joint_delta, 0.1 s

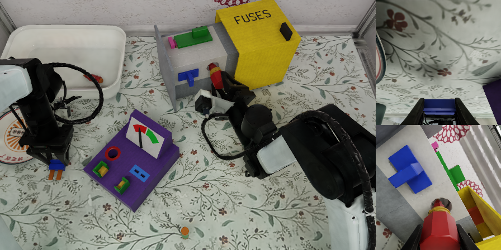R joints 25 129 50 79 4 -59, 482 -85 101, 93 37 3, 17 -48 86, 38. L joints 3 117 84 -78 -1 2, 289 321 45, -35 1 -94, -2 -100 0, 35. Camera 15 5 708, 49 -1 -87, -1 -100 0

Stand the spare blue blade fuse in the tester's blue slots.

R500500500500500500462 L451430508454494502465
